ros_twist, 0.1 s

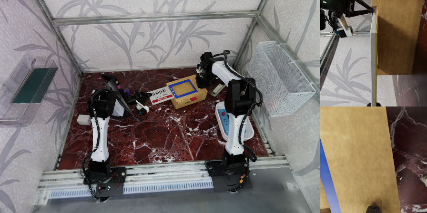R 463 -251 96, 24 4 -97, 14 -99 0, 0. L 436 67 81, 30 -95 -1, 2 2 -100, 3. Camera -199 32 872, 57 -2 -82, -6 -100 -2

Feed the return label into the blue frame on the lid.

right_twist: {linear: {x: 0.000, y: 0.000, z: 0.000}, angular: {x: 0.00, y: 0.00, z: 0.00}}
right_gripper: {position: 0.000}
left_twist: {linear: {x: 0.023, y: -0.044, z: -0.012}, angular: {x: -0.02, y: 0.03, z: 0.02}}
left_gripper: {position: 0.000}
